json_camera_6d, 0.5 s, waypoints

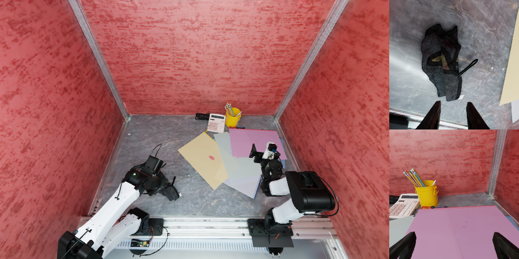R 379 98 894, 11 -74 67, 99 11 -4, 91. L -160 272 796, 19 38 90, 74 -66 12, 30. Camera 897, 1 -64 -77
{"right": {"position": [0.379, 0.098, 0.894], "rotation": [0.045, -0.666, -0.745, 0.993, 0.112, -0.040], "gripper": 0.091}, "left": {"position": [-0.160, 0.272, 0.796], "rotation": [-0.646, -0.645, 0.408, 0.739, -0.663, 0.121], "gripper": 0.030}}

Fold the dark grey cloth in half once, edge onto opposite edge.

{"right": {"position": [0.379, 0.098, 0.894], "rotation": [0.045, -0.665, -0.745, 0.993, 0.112, -0.040], "gripper": 0.091}, "left": {"position": [-0.136, 0.276, 0.857], "rotation": [-0.638, -0.651, 0.411, 0.770, -0.541, 0.338], "gripper": 0.030}}
